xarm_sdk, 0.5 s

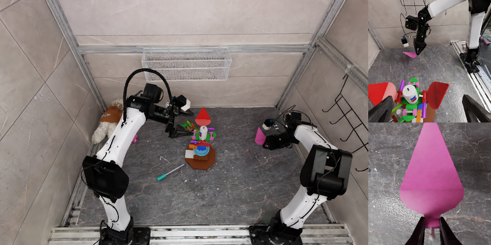R 387 -362 94, 29 25 -92, 29 -94 -17, 20. L 336 39 342, -8 -93 -35, -100 9 -1, 91. Camera -122 67 897, 64 -1 -77, -1 -100 0
right.set_servo_cartesian([387.0, -362.4, 94.3, -169.7, -20.0, 13.3])
right.set_gripper_position(177)
left.set_servo_cartesian([336.5, 39.2, 341.5, -178.6, -69.7, -96.6])
left.set_gripper_position(829)

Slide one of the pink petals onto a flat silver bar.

right.set_servo_cartesian([380.0, -294.3, 144.6, -163.8, -34.4, 22.9])
right.set_gripper_position(45)
left.set_servo_cartesian([334.9, 38.7, 343.3, -177.3, -69.7, -97.8])
left.set_gripper_position(836)
